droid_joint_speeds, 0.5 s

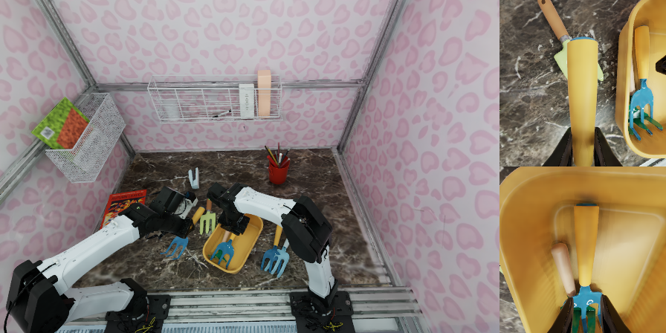R joints 51 110 85 -60 -2 76, 233 -10 74, 3 9 -100, -42 -90 -9, 29. L joints -33 68 50 -47 4 -8, 226 148 123, 32 -29 -90, -44 -89 13, 18. Camera -152 -79 873, 66 0 -75, -2 -100 -2

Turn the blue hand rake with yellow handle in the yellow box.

[0.00, 0.01, 0.01, -0.01, 0.00, 0.00, 0.70, 0.00, 0.00, 0.00, 0.00, 0.00, 0.00, 1.00]
